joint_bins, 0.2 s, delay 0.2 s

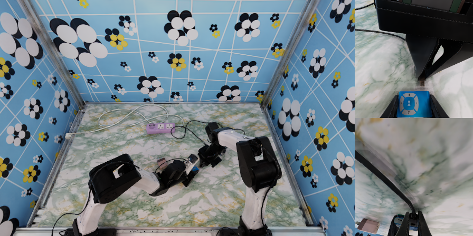R joints 15 111 69 -47 -21 64, 314 -158 18, -8 34 -94, -76 -63 -16, 10. L joints -57 122 53 39 -6 -3, 293 -113 13, 55 -65 -52, -77 -64 -1, 40. Camera -123 -45 893, 64 1 -77, 1 -100 -1

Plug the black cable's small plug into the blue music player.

128 129 128 128 127 127 0 128 128 128 128 128 128 0
